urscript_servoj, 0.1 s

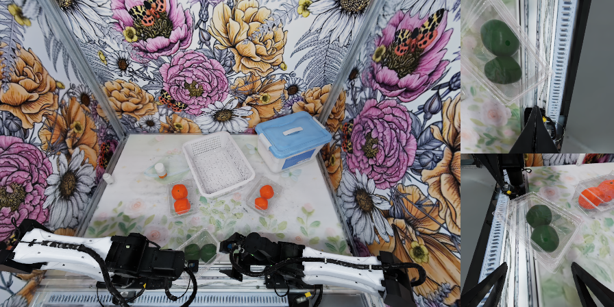R joints 74 38 13 -10 -7 -5, 53 -56 87, 12 80 -58, 99 -14 1, 94. L joints -92 60 49 -68 -2 -4, -4 118 120, 3 -19 -98, -100 -3 -2, 0. Camera -123 -68 867, 64 -1 -76, 0 -100 1
servoj([1.2865, 0.6604, 0.2182, -0.1808, -0.1241, -0.0881]) # right
rq_move(1) # right
servoj([-1.6131, 1.0446, 0.8532, -1.1835, -0.0347, -0.0766]) # left
rq_move(255) # left

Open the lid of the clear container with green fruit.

servoj([1.3986, 0.5868, 0.2006, -0.3047, 0.0808, 0.0833]) # right
rq_move(0) # right
servoj([-1.9933, 0.9957, 0.7602, -1.1126, -0.4238, -0.6712]) # left
